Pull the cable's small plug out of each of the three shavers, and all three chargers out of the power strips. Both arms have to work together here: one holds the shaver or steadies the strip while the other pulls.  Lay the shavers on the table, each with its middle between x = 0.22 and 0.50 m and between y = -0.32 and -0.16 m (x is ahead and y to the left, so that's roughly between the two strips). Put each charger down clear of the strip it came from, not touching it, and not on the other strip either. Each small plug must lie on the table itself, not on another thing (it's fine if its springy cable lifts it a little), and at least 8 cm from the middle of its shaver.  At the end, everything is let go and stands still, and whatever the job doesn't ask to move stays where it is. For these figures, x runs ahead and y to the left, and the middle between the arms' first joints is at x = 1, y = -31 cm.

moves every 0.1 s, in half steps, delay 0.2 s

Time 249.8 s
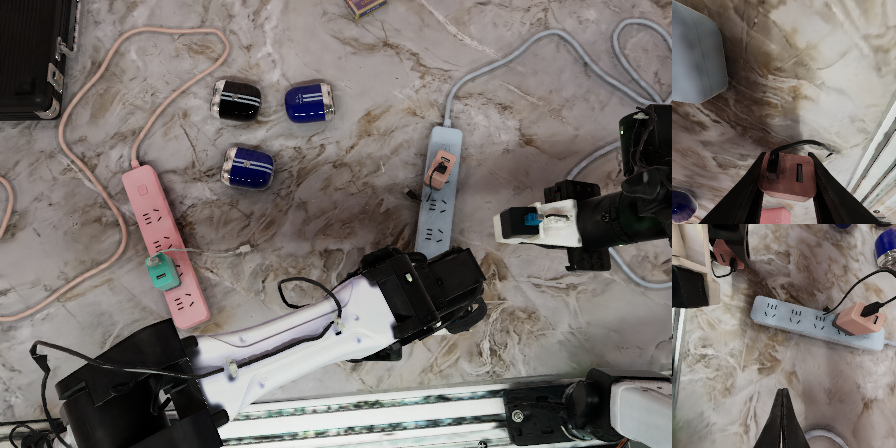C576 R560684292448585502496495600000 L511699267492600501500501400042

L483500491495500510500
L488500495
L494502498
L498500500
hold
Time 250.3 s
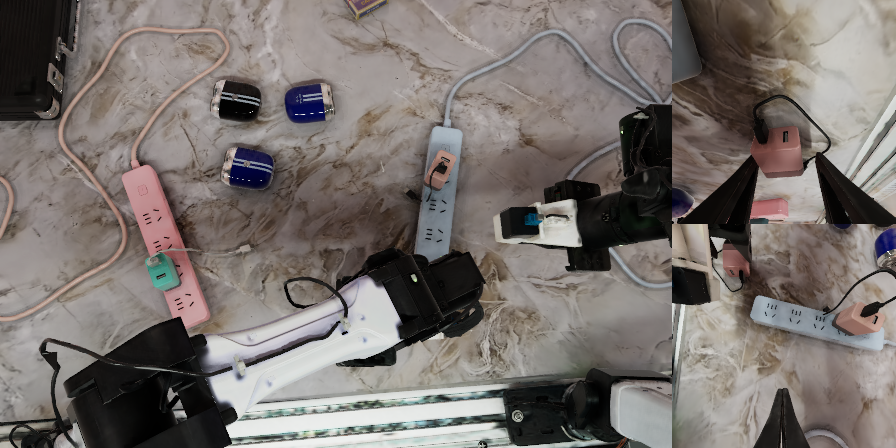C576 R560684292448585502496495600000 L507699266485599499499499400058

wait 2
L502470502
L502440502
L504438502
L507440515499504486506
L506442528496506476506
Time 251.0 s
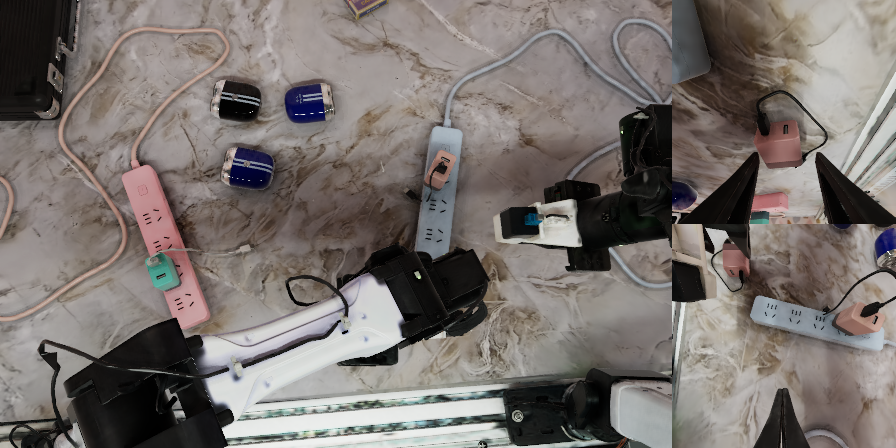C576 R560684292448585502496495600000 L509695266486599499499499400058

L515448549493508459500
L526454566492510447500
L537466569492514439500
L542478563490520439500
L548480559490522437500
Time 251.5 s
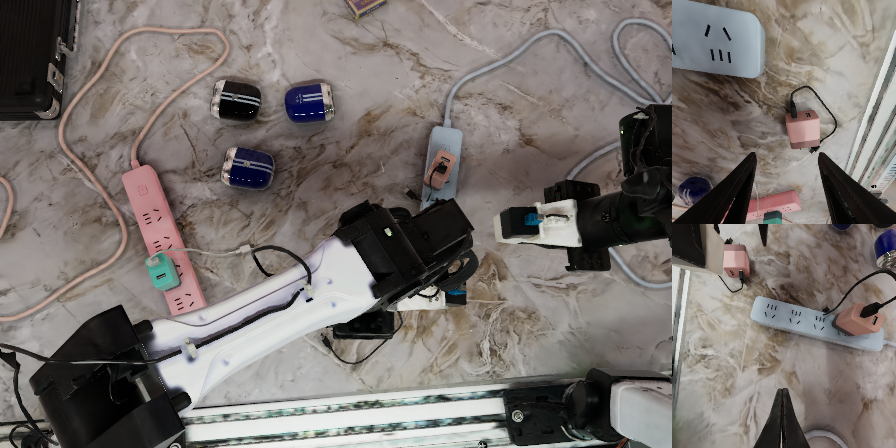C576 R560684292447585502496495600000 L509689277503600495498495400063

L552476562492522433500
L554478564493522431500
L552480562492522433500
R490502501503502492500 L554484562491522433500
R482504505507504484500 L554488562491522433500
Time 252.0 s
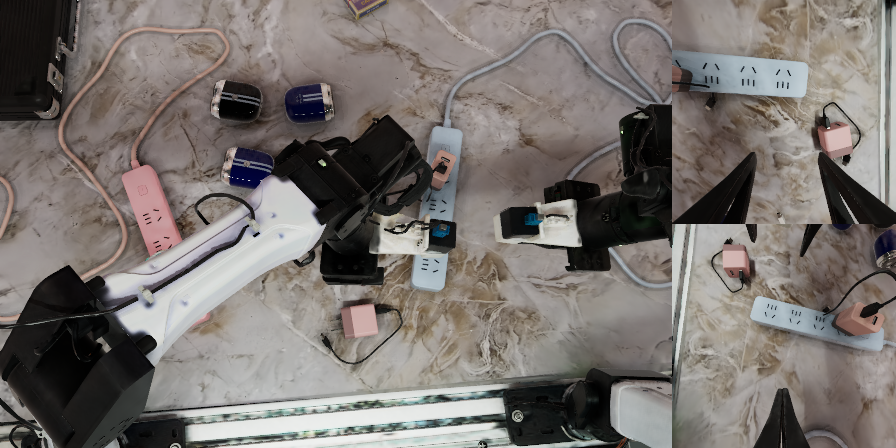C576 R560684292447585502496495600000 L514687290535593488488491401063

R469508508514506473500 L558482566493522431500
R469516512517510461500 L559470570495522429500
R471522516519514453500 L559462572497520428500
R476522526521520451500 L555460570497520428500
R480522531525524450500 L550462566495520429500
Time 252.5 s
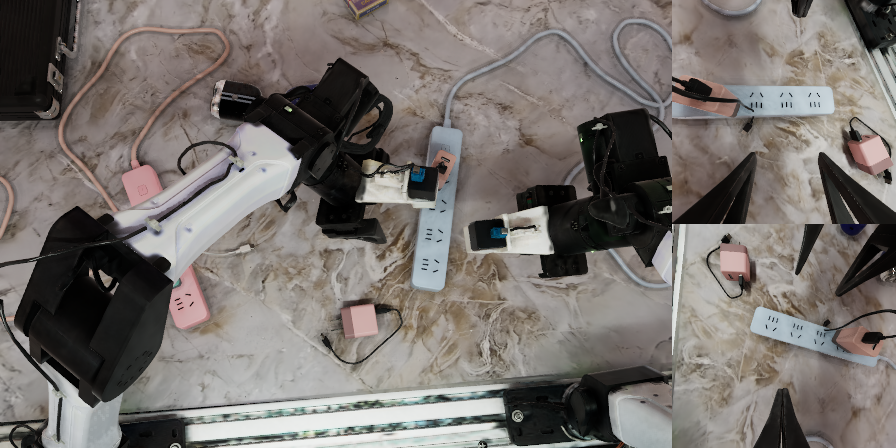C576 R551683290458591506489488599000 L520689304561575477478488403063

R481518537529526450500 L546462565495520429500
R479516541531526450500 L542462563495520429500
R481512545531526452500 L536462555494518433500
R489502549531526464500 L525462538496514448500
R489494549532524468500 L517464517499512462500
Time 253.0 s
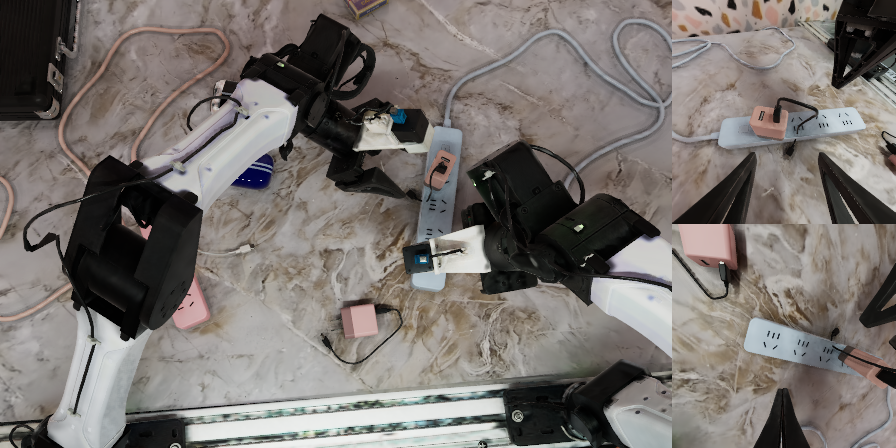C576 R542688290487598517486481597000 L527688318581549468468493406063

R487494543530520470500 L510464505500508474500
R483494539528516470500 L506468500501506480500
R490496531524514476500 L504476500501504484500
R498496530521514479500 L502480502503504486500
R498496528519512479500 L502480502503504486500
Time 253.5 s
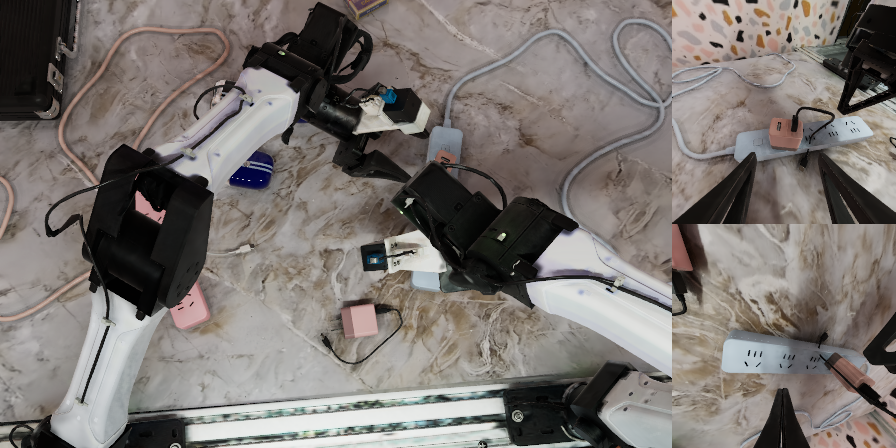C576 R537688293503596529487472595000 L529686320585539465464495407063

R494496526519510479500 L502484502503502488500
R490496523519508479500 L500488504503502492500
R492496524519508479500 L498494504
R497496522517508481500
R501496522515508487500
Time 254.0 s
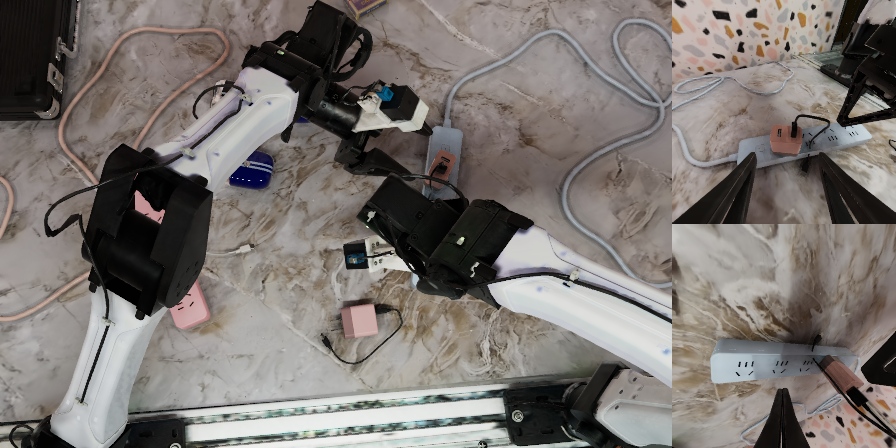C576 R534688294513593534487468594000 L530684320587535464462498407063

R507494520513506491500
R507494519513506493500
R505494518513504493500
R505494518511504493500
R501496514508502495500
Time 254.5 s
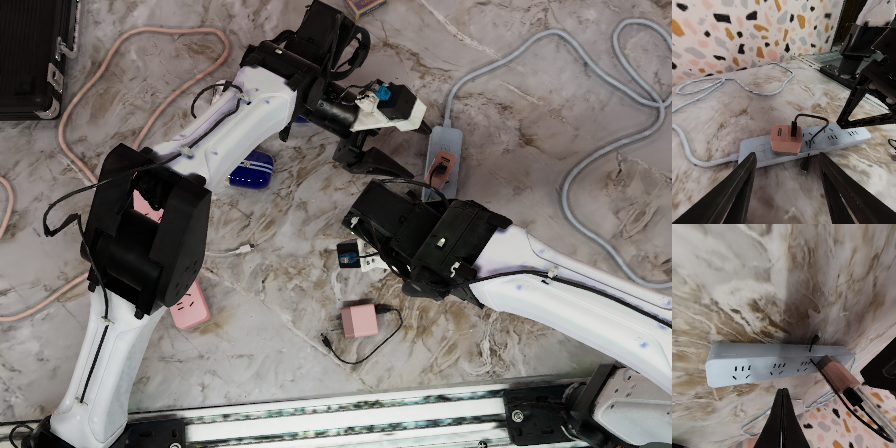C576 R534688295517592536488466593000 L529683320587534464462498407064

R499498510506502496500
R502498504
R500500502
hold
hold
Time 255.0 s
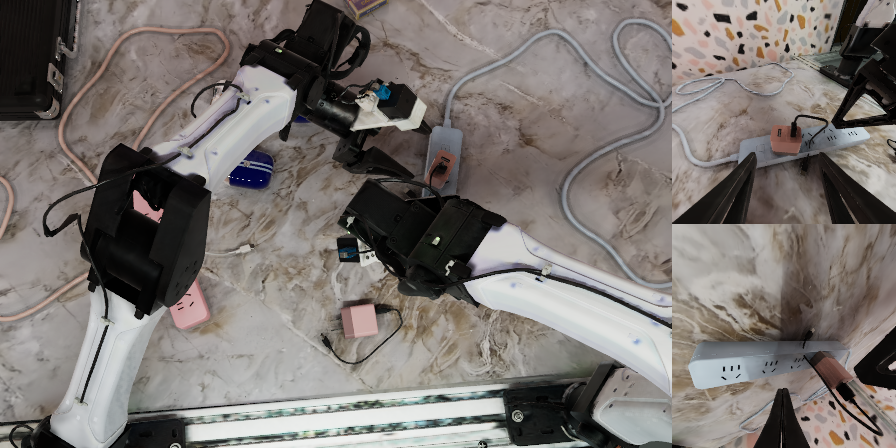C576 R535688297520590539488462592000 L529683320587534464462498407064

hold
R495522510 L516514503500498500500
R495542520 L528526506
R495552520 L538530503
R499552512 L542530497
R506536502496498500500 L547522489
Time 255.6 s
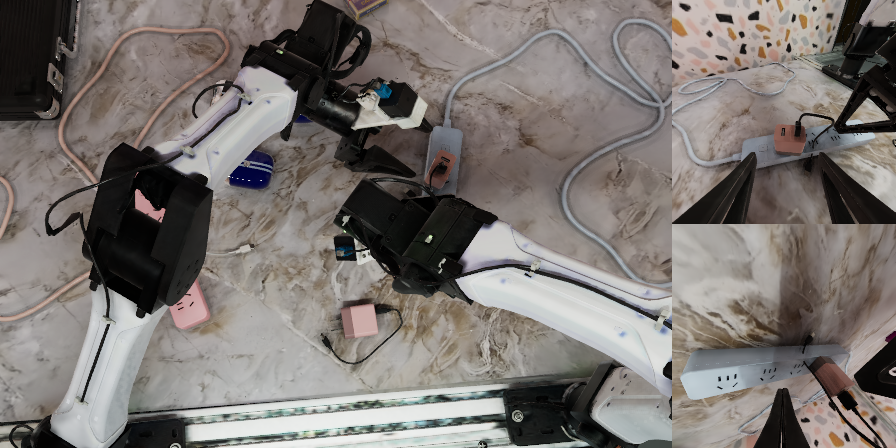C576 R533692299520590540488462592000 L531686322587534465463498407064

R511524493494498500500 L549516489
R511520489490498497500 L545518491
R515524481486498497500 L539524491
R518532473482498497500 L526524494500494504500
R520538465478498497500 L514520495500494504500
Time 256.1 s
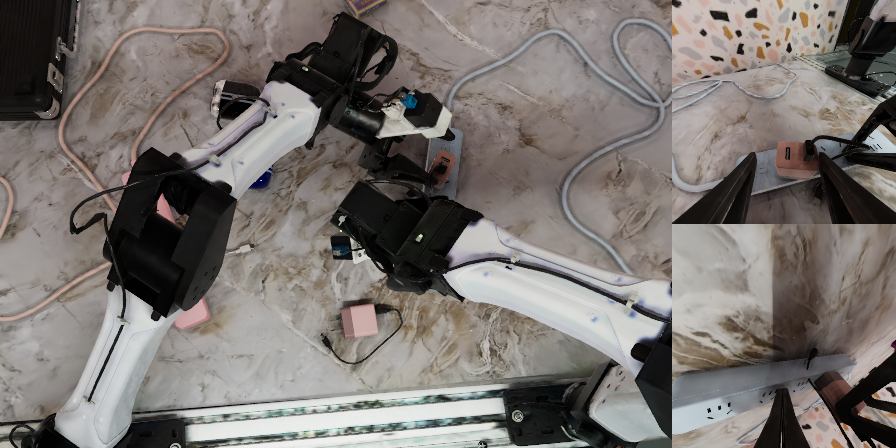C576 R533695299520590539488463592000 L539687319587533464462499407064

R525546458474498494500 L504518494500496504500
R527552452470498494500 L502510494
R530556444466498492500 L503506492
R530558444464498492500 L501506492
R532562438462498491500 L501504492
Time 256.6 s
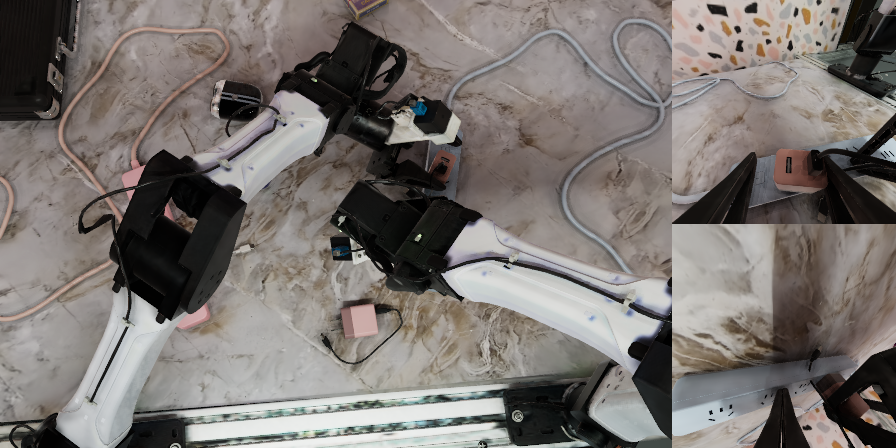C576 R533695299520590539488463592000 L541690318587534464463498407064

R535566434460498491500 L502498494
R537568430459498491500 L502494494
R537572424455498491500 L502494494
R539574420453498491500 L502492494
R539574422453498491500 L502486494504498500460
